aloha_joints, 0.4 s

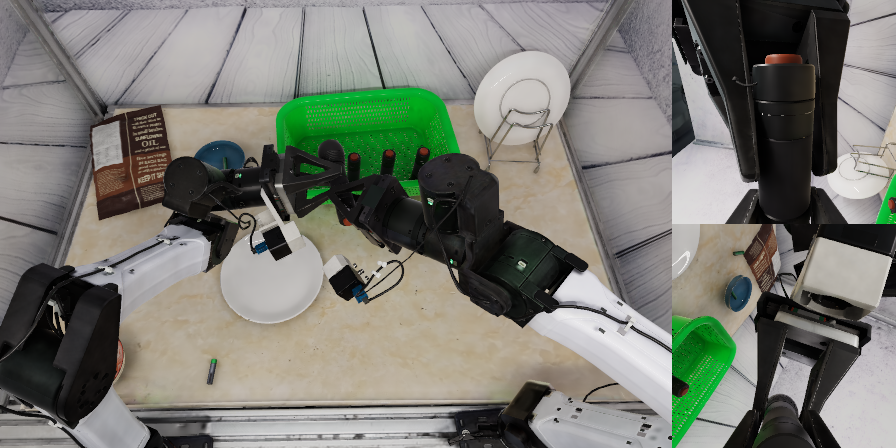R joints 41 68 64 -18 -7 -110, 286 -35 316, 63 69 -35, 1 45 89, 27. L joints -26 105 62 69 66 62, 321 -26 313, -8 -98 17, -6 -16 -99, 27. Camera -24 -5 800, 49 -3 -87, -8 -100 -1
[-0.459, 1.825, 1.087, 1.206, 1.153, 1.081, 0.31, 0.708, 1.186, 1.117, -0.311, -0.127, -1.920, 0.31]

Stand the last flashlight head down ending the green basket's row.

[-0.461, 1.823, 1.079, 1.222, 1.137, 1.075, 0.55, 0.711, 1.188, 1.122, -0.330, -0.115, -1.916, 0.00]
